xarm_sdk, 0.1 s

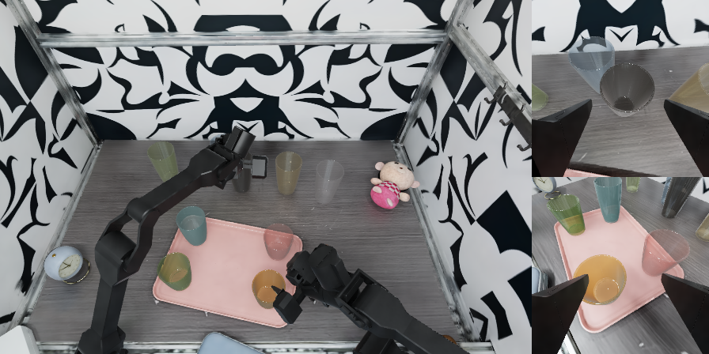R 171 -113 135, 49 59 -65, 77 -64 0, 85. L 494 23 166, 70 -5 -72, -8 -100 0, 86. Camera -123 -60 888, 62 0 -79, 0 -100 0
right.set_servo_cartesian([171.4, -113.5, 135.1, 179.9, -49.8, 50.3])
right.set_gripper_position(841)
left.set_servo_cartesian([494.0, 23.3, 166.1, -179.9, -44.3, -4.5])
left.set_gripper_position(848)

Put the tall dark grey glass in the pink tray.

right.set_servo_cartesian([222.4, -140.7, 156.3, 179.9, -49.2, 41.1])
right.set_gripper_position(850)
left.set_servo_cartesian([493.4, 23.5, 165.8, -180.0, -44.4, -4.7])
